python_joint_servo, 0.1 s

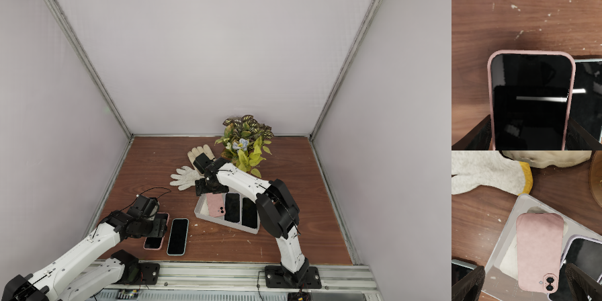R joints 45 116 96 -55 0 34, 314 19 99, 18 18 -97, 23 -96 -14, 88. L joints -24 52 28 -51 0 -23, 155 240 56, 24 -9 -97, -3 -100 9, 74. Camera -111 -77 880, 65 3 -76, 2 -100 -2
right.servo_j([0.785, 2.021, 1.669, -0.955, 0.002, 0.588])
right.gripper.move(0.088)
left.servo_j([-0.420, 0.901, 0.494, -0.899, -0.007, -0.398])
left.gripper.move(0.074)

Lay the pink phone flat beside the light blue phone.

right.servo_j([0.805, 2.124, 1.770, -1.118, 0.078, 0.578])
left.servo_j([-0.478, 0.917, 0.462, -0.910, -0.107, -0.487])
left.gripper.move(0.034)
